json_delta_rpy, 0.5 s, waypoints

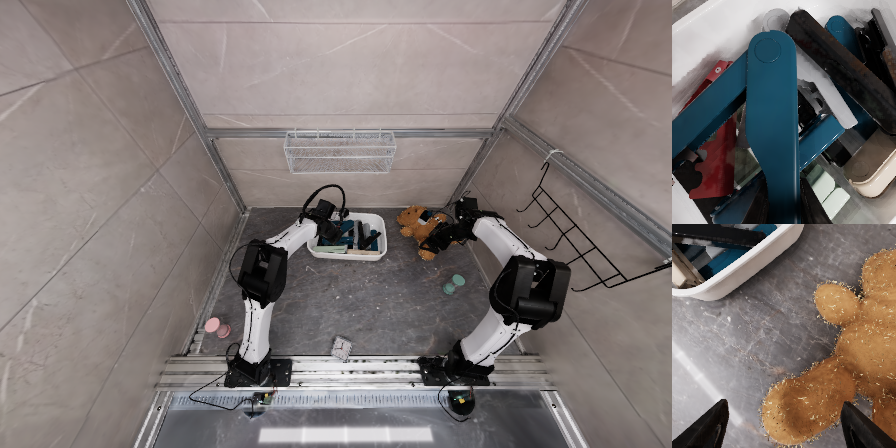R 418 -308 141, 34 35 -87, 72 -70 -1, 79. L 479 56 97, 37 -41 -84, -71 -71 3, 17. Camera -47 65 801, 64 0 -76, -1 -100 0

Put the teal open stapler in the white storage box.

{"right": {"position": {"x": -0.1, "y": 0.3, "z": 0.0}, "rotation": {"roll": 0.1, "pitch": 0.0, "yaw": 0.0}}, "left": {"position": {"x": 3.2, "y": 3.8, "z": -2.5}, "rotation": {"roll": -1.5, "pitch": -3.7, "yaw": 1.0}, "grip": 0.35}}
